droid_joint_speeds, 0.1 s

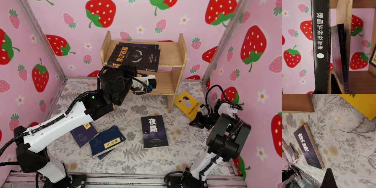R joints -30 103 71 -67 -35 -15, 296 -367 96, 18 56 -80, -25 -76 -59, 0. L joints -55 95 100 -7 -37 91, 361 -34 472, 95 -31 -2, -1 2 -100, 11. Camera -120 -62 872, 64 0 -77, 1 -100 1

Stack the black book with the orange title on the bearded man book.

[0.00, 0.00, 0.00, 0.00, 0.00, 0.00, 1.00, 0.19, 0.21, 0.03, 0.15, 0.19, 0.01, 1.00]
